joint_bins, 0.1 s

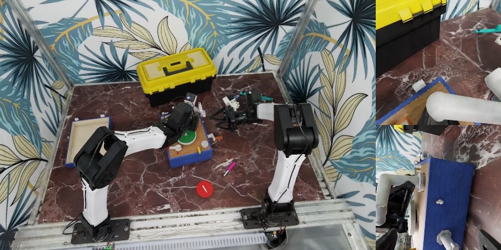R joints -1 114 65 -21 -69 9, 385 -156 93, 14 93 -33, 15 -35 -92, 94. L joints -46 114 72 11 -17 -10, 416 -57 119, 76 -39 -51, -45 -89 2, 19. Camera -139 -7 882, 55 -3 -84, -8 -100 -1

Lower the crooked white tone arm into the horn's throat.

128 128 128 128 128 128 255 135 129 129 127 151 142 0
